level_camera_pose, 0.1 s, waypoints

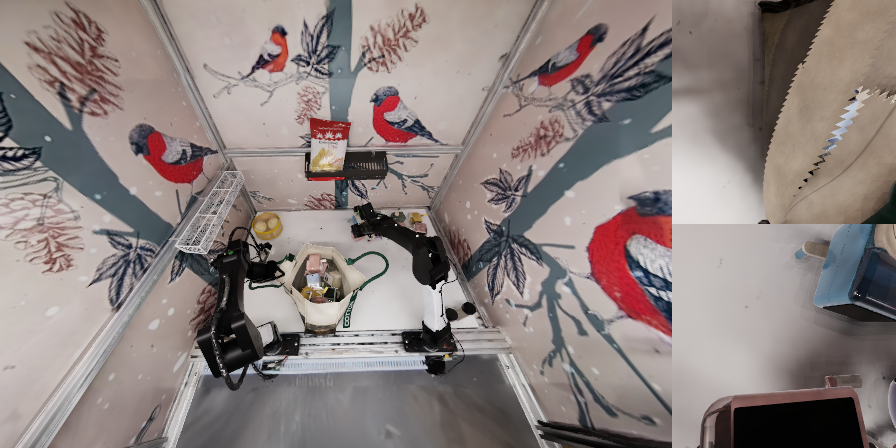R 116 772 612, -21 82 53, 93 0 38, 63. L -227 710 337, 53 81 27, 84 -54 -4, 10. Camera 884, 0 76 65, 100 0 0
R529693403479582553593500538063 L443678334553581527584446496010

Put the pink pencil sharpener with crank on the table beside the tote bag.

R532698416480574565596500529023 L443678334553581526584446496005
